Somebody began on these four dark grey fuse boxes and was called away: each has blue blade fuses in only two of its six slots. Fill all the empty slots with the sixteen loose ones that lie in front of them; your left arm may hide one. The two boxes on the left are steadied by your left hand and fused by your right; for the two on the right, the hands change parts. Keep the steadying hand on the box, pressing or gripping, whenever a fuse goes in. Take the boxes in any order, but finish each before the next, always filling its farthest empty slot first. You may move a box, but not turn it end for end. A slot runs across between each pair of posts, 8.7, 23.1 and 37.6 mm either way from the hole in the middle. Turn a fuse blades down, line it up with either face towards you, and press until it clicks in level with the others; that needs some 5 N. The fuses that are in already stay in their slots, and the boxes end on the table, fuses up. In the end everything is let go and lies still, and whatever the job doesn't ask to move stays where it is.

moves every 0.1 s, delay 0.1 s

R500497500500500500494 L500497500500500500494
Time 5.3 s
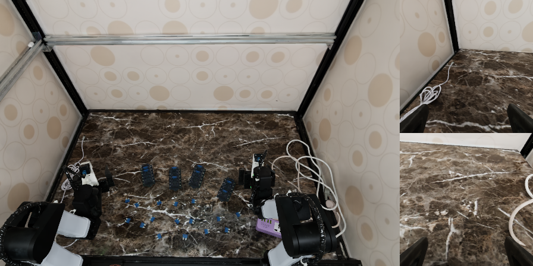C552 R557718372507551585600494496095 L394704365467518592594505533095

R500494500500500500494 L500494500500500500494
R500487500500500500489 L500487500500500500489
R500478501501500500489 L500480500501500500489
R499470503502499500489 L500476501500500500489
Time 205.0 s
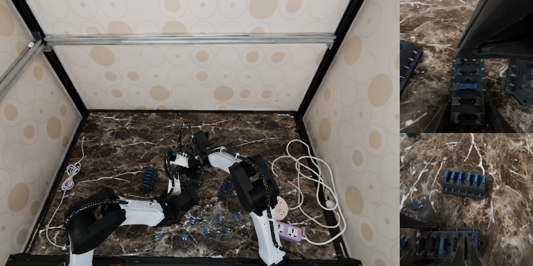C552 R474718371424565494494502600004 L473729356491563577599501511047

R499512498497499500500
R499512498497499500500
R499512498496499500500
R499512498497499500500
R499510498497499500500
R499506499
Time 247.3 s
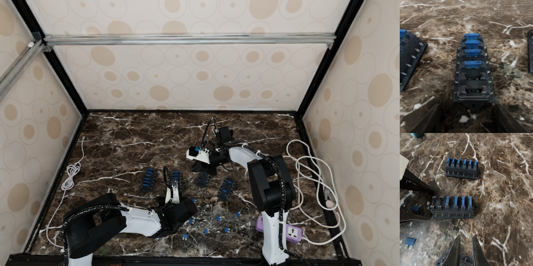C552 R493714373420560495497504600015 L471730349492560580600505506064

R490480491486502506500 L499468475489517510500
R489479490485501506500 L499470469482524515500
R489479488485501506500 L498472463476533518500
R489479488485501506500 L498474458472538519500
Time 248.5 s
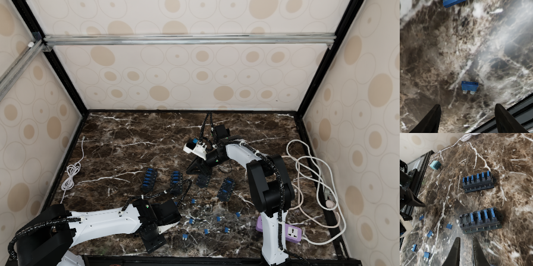C552 R488706366416551481505543590015 L455728307491600500556504417064

R491480489486500505500 L523492517507506489500
R491481490487500505500 L521495520509504490500
R493483492490500505500 L521496522510502490500
R493485494493499504500 L522496523511502490500
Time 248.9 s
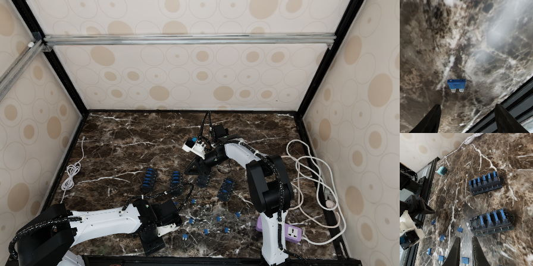C552 R487703363415547477507554584015 L455729304493600494551499414064

R494487495495499504500 L523493525512501489500
R495487496497498504500 L523491525512501489500
R495488497498498504500 L523489525512501490500
R495488498499498504500 L523488525512501490500
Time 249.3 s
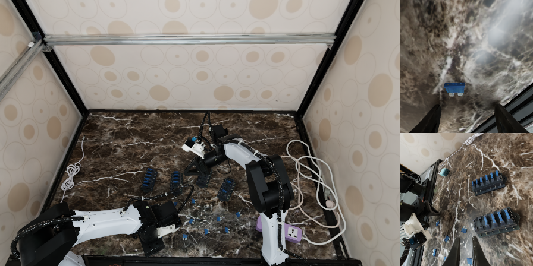C552 R486703362415546475508557582015 L455731304493600494551499414064

R496490498499498504500 L523488525512501490500
R497494498499499503500 L523488525512501490500
R499498499 L522488523511501490500
L520488521510500491500
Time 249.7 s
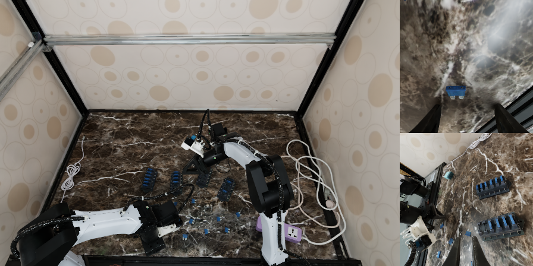C552 R485700362414543474505559581015 L456731305495600496550499414064

L516489516507500493500
L509493510504500496500
L503497504
hold
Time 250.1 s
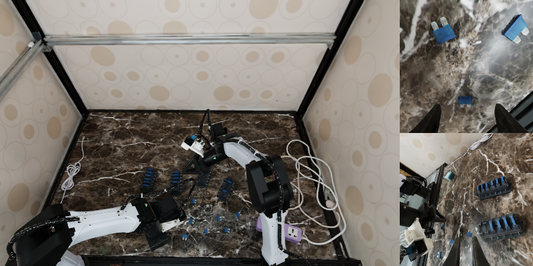C552 R485700362413542474504559581015 L461728310502600504550502414064

hold
L499500498
L499500498
hold
L499500498
L499500498
hold
L499500498
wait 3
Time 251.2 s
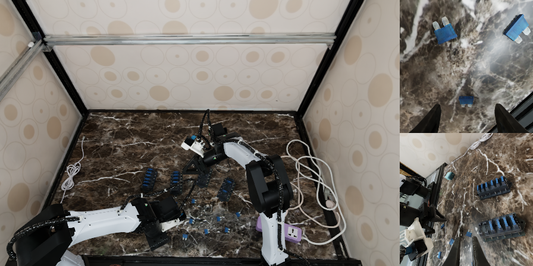C552 R485700362413542474504559581015 L460728310502600504550502414064

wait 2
L498501499500498500494
L496502499499497501494
L496503499499497501489
L495504499499496501489
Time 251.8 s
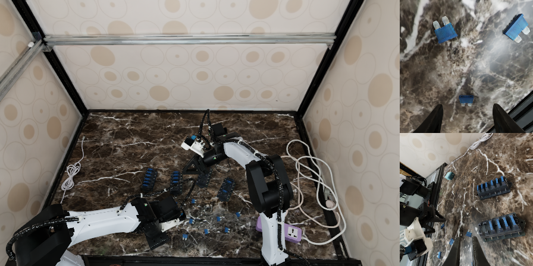C552 R485700362413542474504559581015 L460728310502600504550502414058

L495504499499497501489
L495504499499497501489
L496504499499498501489
L496504499499498501491
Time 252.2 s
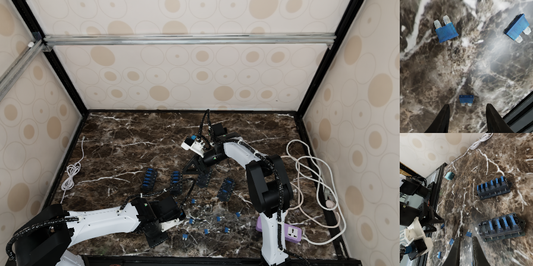C552 R485700362413542474504559581015 L460728310502600504551502414041

L496504499499498501495
L496504499
L496504498
L497504498
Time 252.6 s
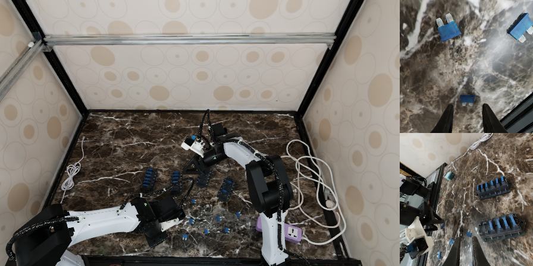C552 R485700362413542474504559581015 L460728310501600503552502415034

L499502499
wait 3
L501503501500500501500
L500505500499500502500
L498508499498500503500
L496511497497500504500
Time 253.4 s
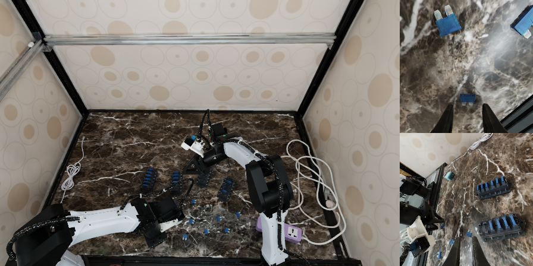C552 R485700362413542474504559581015 L459729310500600502553502415034

L496510497497500504500
L496509497498500504500
L497507498498500503500
L498505499
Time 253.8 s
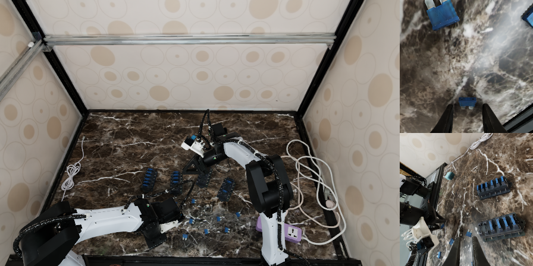C552 R485700362413542474504559581015 L458731309497600500553502415034

L498504498
L498504498
L498504499
L498504499
L498504499
L498504498
L498504499
L498504498
L498504498
L498504499
L498504498
L498504499499500501494
L498504498499501501494
L498504498499501502489
L498504498500501502489
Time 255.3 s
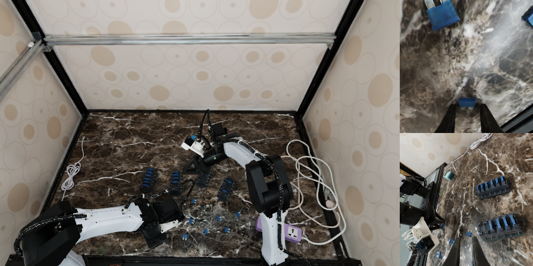C552 R485700362413543474504559581015 L458731309497600500553502415028

L498504498499501502489
L498504498499500502489
L497504498499500502491
L497504498500501501493
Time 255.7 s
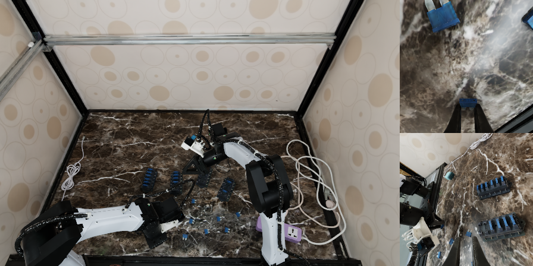C552 R485700362413543474504559581015 L458731309497600500553502415016

L497504498500501501495
L497504498500500501495
L497502498500500501504
L497500498
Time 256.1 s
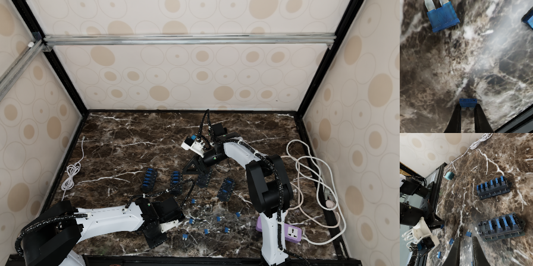C552 R485700362413543474504559581015 L458731309497600500553502415016

L497496498
L497492498
L497487499
L498482500501500501500
L503475512507495500500
L510469525514491497500
L521462546525482492500
L526457561533476489500
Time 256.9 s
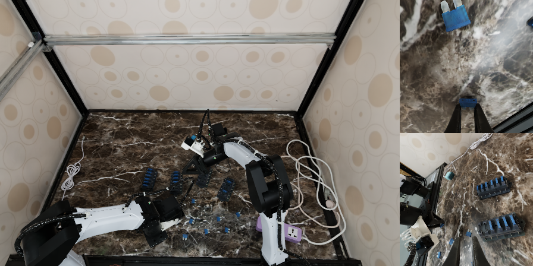C552 R485700362413543474504559581015 L458729312494600503557506418016

L532453573540470485500
L535450581543466481500
L536447584545463477500
L536446585545461474500
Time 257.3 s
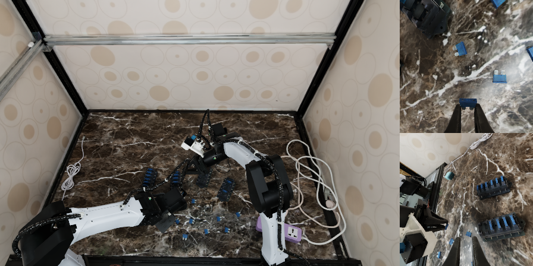C552 R485700362413543474504559581015 L465721329499594534577523440016

L533450578541464474500
L529452571537467474500
L521456554529475478500
L515460541523482482500
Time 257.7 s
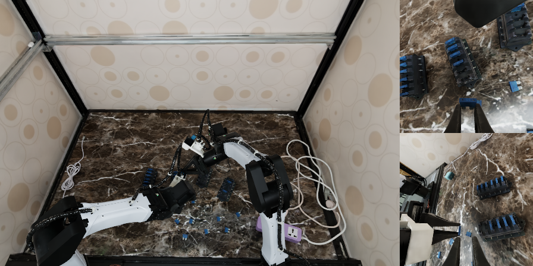C552 R485700362413543474504559581015 L473715347499579562594522474016

L510465527517489487500
L508470520513492491500
L507473516510495493500
L507475514509496494500
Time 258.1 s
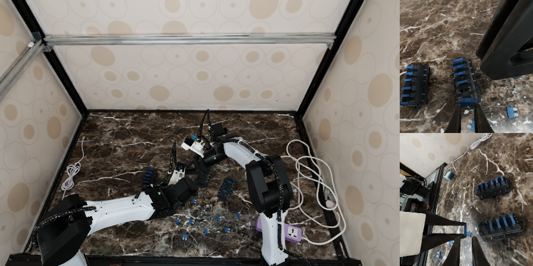C552 R485700362413543474504559581015 L475712352498572569597517485016

L506475513508497494500
L506475512508497494500
L505478511507497495500
L503483507505498496500
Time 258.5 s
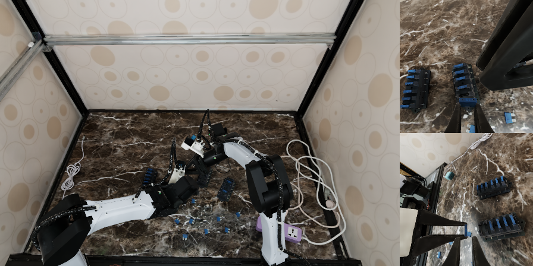C552 R485700362413543474504559581015 L476709354499570572598515487016

L501488503503499498500
L500493501
L500494500
L501495500
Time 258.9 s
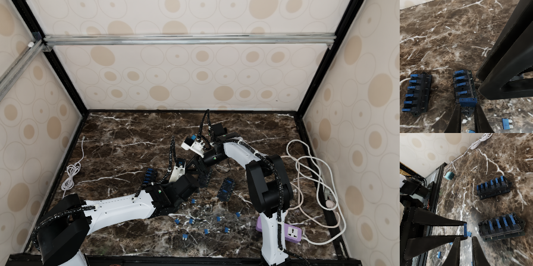C552 R485700362413543474504559581015 L477707355499567574598514489016

L500496499
hold
hold
L500502499
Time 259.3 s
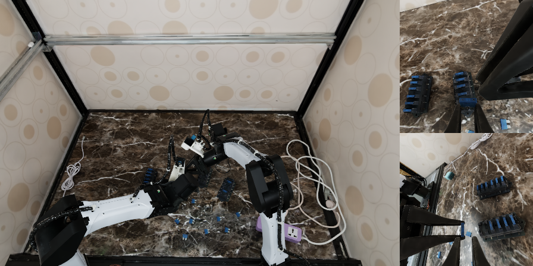C552 R485700362413543474504559581015 L477705356500566575599512489016

L500503499
L500502499
L500502499
L500502499
L500502499
L500502499
L500502499
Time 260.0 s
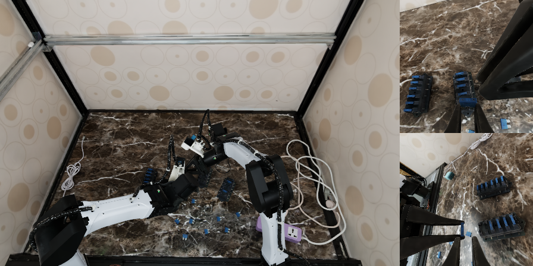C552 R485700362413543474504559581015 L477705356499567575599513489016

R497501498 L500502499
R493501497501500501500
R487502495501501502500
R482499495502502503500
R482497496502502503500
R484492498504502503500 L502500501
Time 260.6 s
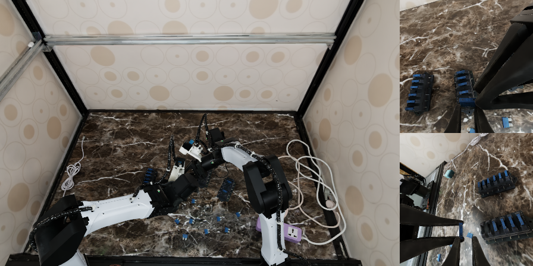C552 R483704359413542473505561579015 L476706355498568574598515489015

R487490499505501503500 L506498503502500497500
R490491498505500502500 L507497503503500496500
R491490497504500502500 L507496504503500496500
R492490497504499501500 L508496503503500496500
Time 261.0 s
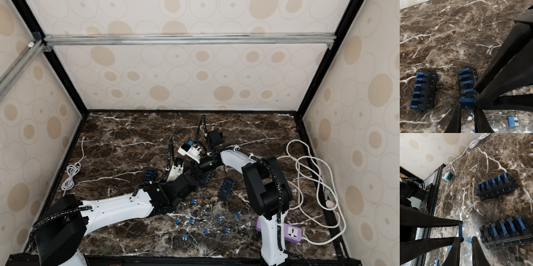C552 R481705359412541475506561579015 L474707355496568573598516490015

R492490497503499501500 L508496503503501496500
R492491496503499501500 L508497503502501496500
R492491496503499501500 L508497503502501496500
R493491496503499501500 L508497502501501496500
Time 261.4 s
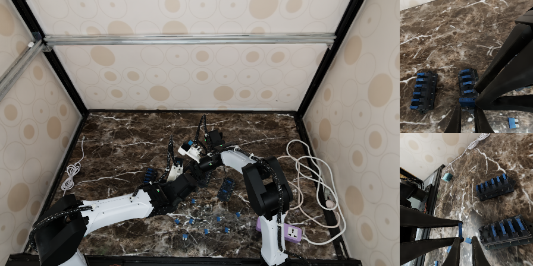C552 R481705359412541476506560580015 L474706355496568574598516491015

R493492495502498501500 L508498501501501497500
R493494494501498502500 L508499500500502497500
R493495493500497502500 L507500499499502497500
R493494493500497502500 L507500499499502497500
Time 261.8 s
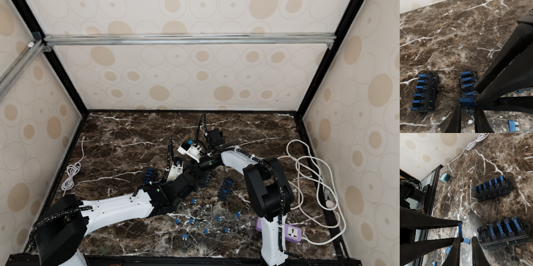C552 R481704360412543478508558581015 L474706356495566575598516492015

R493494493500497502500 L507500499499502497500
R493494493500497502500 L507500499499502497500
R493494493500497502500 L508500499499502497500
R493495493500497502500 L508500499499502497500
R493495493500497502500 L507500499499502497500
R493494493500497502500 L507500499499502497500
R502496497500498501500 L507500499499502497500
R510498501500500499500 L508500499499502497500
R514496502 L508500499499502497500
R516494503 L506499499499502497500
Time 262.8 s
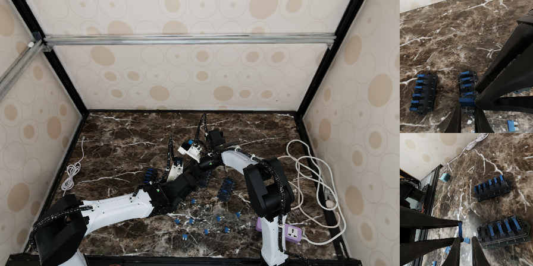C552 R482704360412543478508558581015 L475706356497566575599515491015

R511490502500499500500 L502499498
R505486501500498502500 L499500498
R501484501500497503500 L496501497
R497481501500497504500 L495502497499500503500
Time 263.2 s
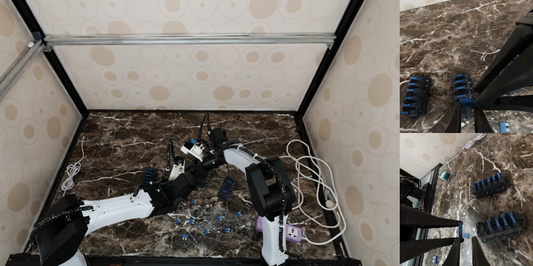C552 R484703360413544478509558581015 L477705357501566575599510490015

R497483501500497504500 L494502497498500504500
R499487501499498504500 L492503497498499504500
R503490502499499504500 L488504498498498506500
R505492504499500504500 L487505498498498506500
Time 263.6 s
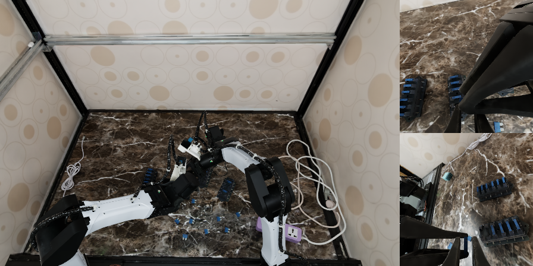C552 R482701360413544476506557582015 L479705356503565576599508489015

R505492504499500504500 L488504498498498505500
R505492505499500504500 L490503499499498504500
R503493505500500503500 L493502499499499503500
R503495505 L495500500
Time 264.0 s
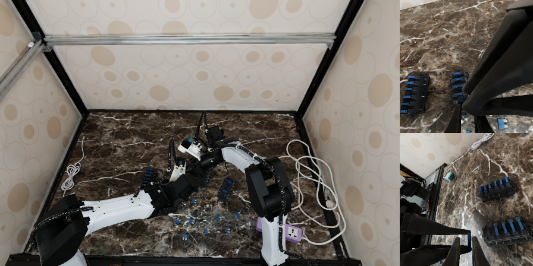C552 R482700359413542475504558581015 L478706355501567574599511488015

R503499504 L497499500
R502501502 L498499501
R501502501 L499498501
L499498501
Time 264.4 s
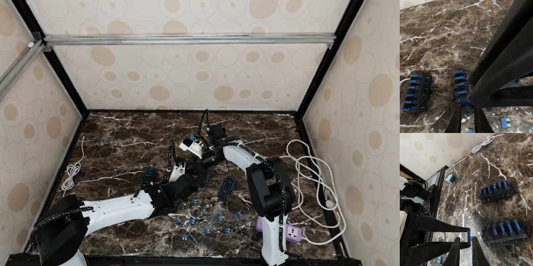C552 R483698360412541475504558581015 L477706355500567574599513489015

R500502501
R500502501
R500502501
R500502501
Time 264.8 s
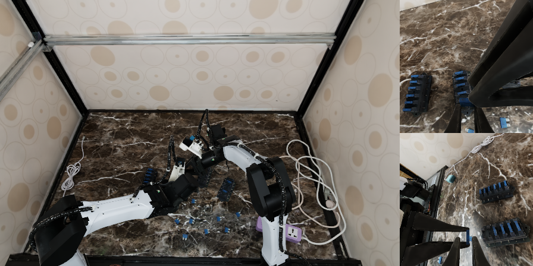C552 R483698360412541475504558582015 L477706355500567574599512489015

R500502501
R500502500
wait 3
R498502499
R496503499
R492506497499501500500
R489509496
R488512494
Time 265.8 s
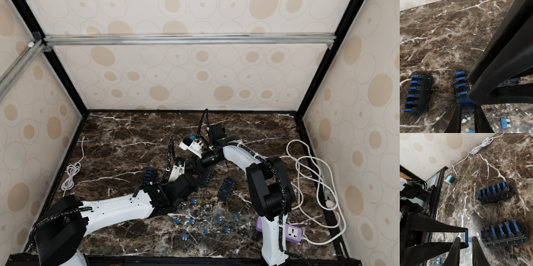C552 R483699361412540476504558581015 L477706355500567574599512489015

R488513492499501500500
R491511493
R495510495
R497505498
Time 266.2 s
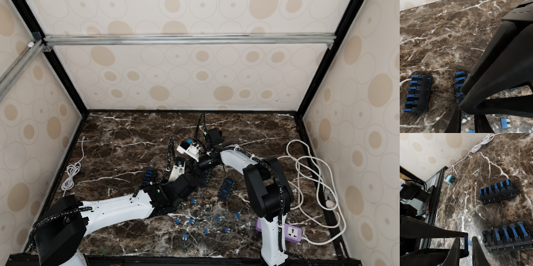C552 R480702359411539476504559580015 L477706355500567574599512489015

R497503497
R497503496
R498503496
R498503496
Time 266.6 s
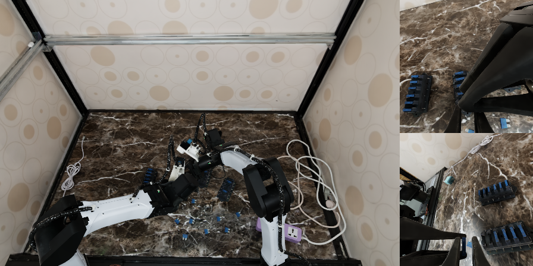C552 R480702360411539476505559581015 L477706355500567574599512489015

R498502496
R498502496
R499502496
R500501496
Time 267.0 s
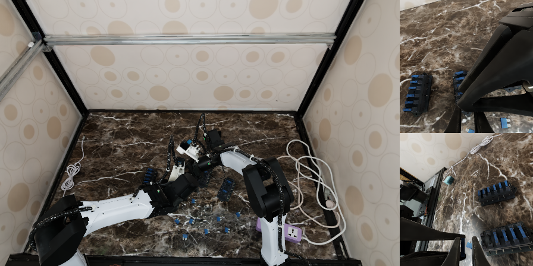C552 R479703359411539477504558581015 L477706355500567574599513489015

R500500496
R501499497 L501499501
R501499497 L501499501
R501499497 L501499501
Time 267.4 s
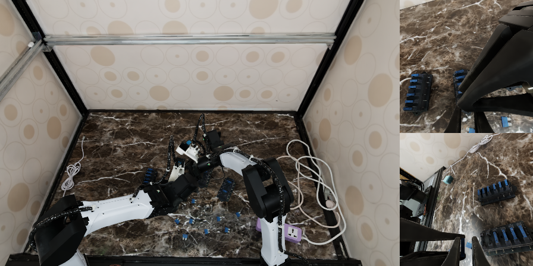C552 R479703359411540477505558581015 L476706355500568574599513489015

R501498498 L501499502
R500498498 L501499502
R500498498 L501499501
R500498498 L501499501
R500498498 L501499501
R500499498 L501499501
R500499498 L501499501
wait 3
R500499499499499501494
R500499499499500501494
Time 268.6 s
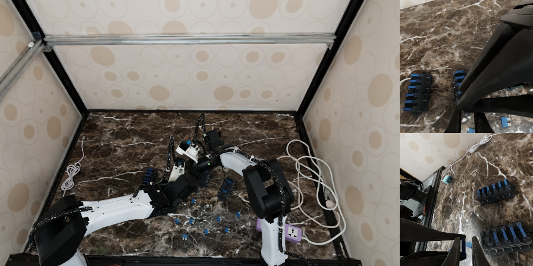C552 R479703359411540478506558581014 L477706355500568574599513489015

R500500499500500501493
R500501501500500500494
R499501501500500500495
hold
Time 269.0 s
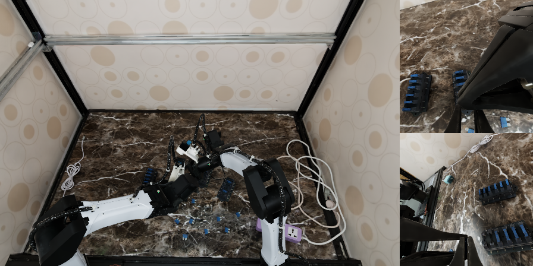C552 R479703359411540477505558581004 L477706355500567574599512489015

hold
hold
R499501501499500500504
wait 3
L500499501501499500540
L500499501501499500540
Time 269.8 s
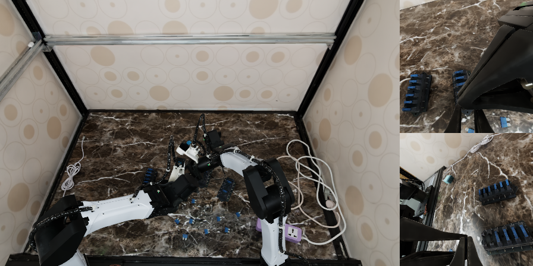C552 R479703359411540477505558581004 L477706355500567574599512489023

L500500500500500501539
R500501502 L500501499499500501516
R500501502 L500502499499500501508
R500501502 L500502498
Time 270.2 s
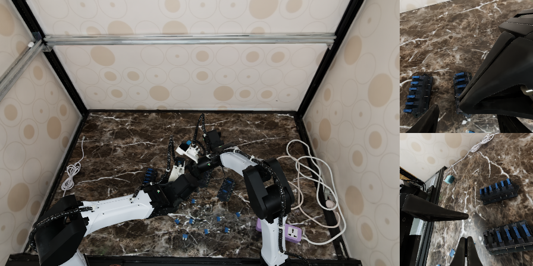C552 R479703358411540476505559580004 L477705356499566575599512490069

R500501502 L500502498
R500501502 L500502498
R500500503 L500503496
R501499503 L499502493
R501497504502500500500 L493502490497501500500
R502495506504500500500 L486503489496500501500
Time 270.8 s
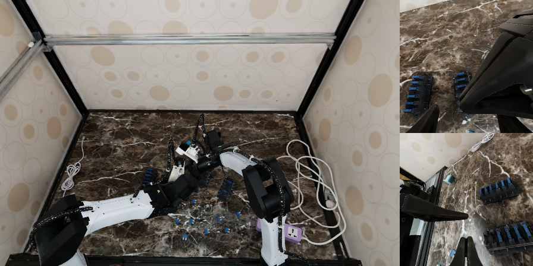C552 R479703358412540476505560580004 L477706356499566575599512490069

R503497505508499499500 L466503497488501500500
R503499506512499499500 L447503505480502500500
R503504505517498497500 L433506517468503498500
R505510503520498495500 L431506525462503496500
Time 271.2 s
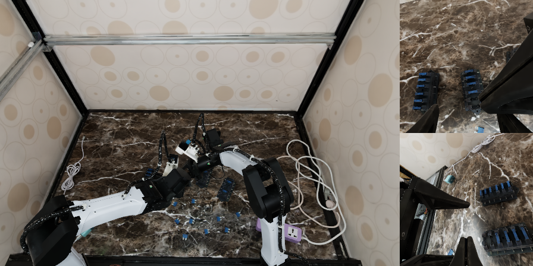C552 R478702359411540477502555584004 L470705357502574568599509488069

R510516498519498492500 L437511528459501495500
R516523491515499489500 L440515532459496495500
R519528482510499487500 L459523531460492492500
R513519485515497489500 L496531513457497484500
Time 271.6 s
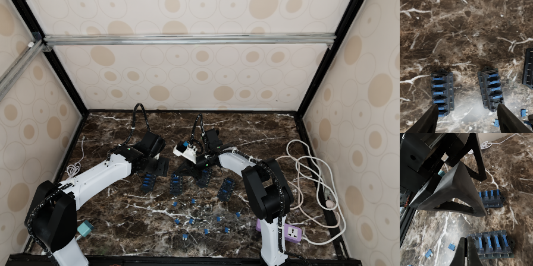C552 R478706360413546482500538593004 L453705373509592538599494492070

R508505501525497492500 L539540483456503478500
R507499507530497494500 L561540469456504473500
R507499510530497495500 L553532465464501477500
R507501511530497495500 L545523466471499481500
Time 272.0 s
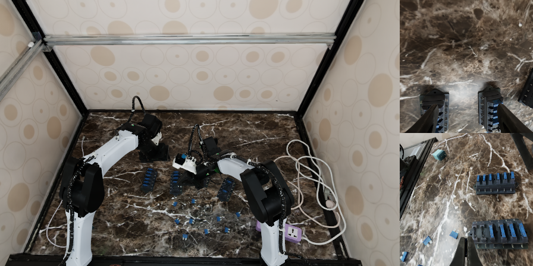C552 R480712355419555482497527596004 L458717383524597511597476501070

R504501513526498496500 L532515467479499487500
R503500514523499496500 L525511471484500490500
R500497517519501498500 L519512474488501493500
R499497517515502499500 L517515477489501494500
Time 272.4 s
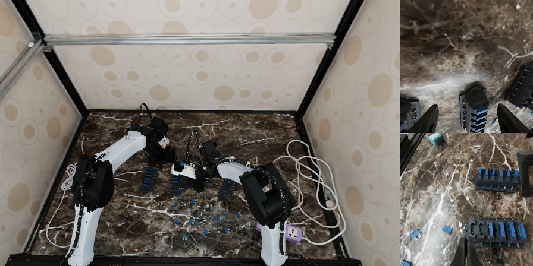C552 R480715355422561486492512599004 L466721380533594500594467506070

R498498517512502500500 L515519477489501496500
R498500516510503499500 L513522475488502496500
R499502515509503499500 L511521474488502497500
R499503515508503499500 L509518474488502497500
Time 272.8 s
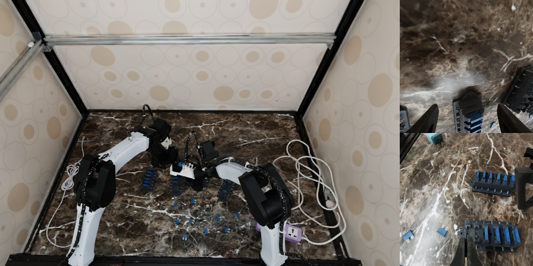C552 R479715356422561489491507599004 L469723380534594500594466506070

R501502514507503499500 L508515474489502497500
R502501514507504499500 L507513474489502497500
R502499514507504499500 L506512474489502497500
R502499514507503499500 L505510475489502497500
